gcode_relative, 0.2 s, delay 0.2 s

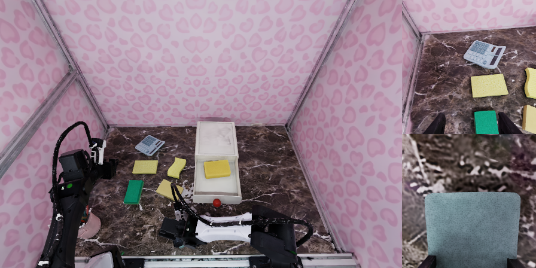R 123 56 27, 25 18 -95, 36 -93 -8, 58. L 342 351 239, 81 -7 -59, -9 -100 0, 54. Camera -78 -12 896, 65 -1 -76, -1 -100 0

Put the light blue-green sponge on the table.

T1 G91 G1 X-0.3 Y0.4 Z0.9 A0.2 B-0.1 C0.1 S85.4
T2 G91 G1 X0.0 Y0.0 Z0.0 A0.0 B0.0 C0.0 S55.3
